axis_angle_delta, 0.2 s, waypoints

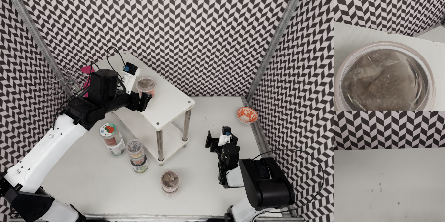R 377 -297 127, 98 -3 -18, -4 -100 0, 90. L 391 56 400, 76 -48 -44, -53 -85 0, 89. Camera -107 -48 883, 64 0 -77, 0 -100 -1

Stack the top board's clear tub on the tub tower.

right position: 0.0 0.0 0.0
left position: 1.7 -0.9 0.1; rotation: -0.45 -0.84 -0.30 1.3; gripper: 9.0
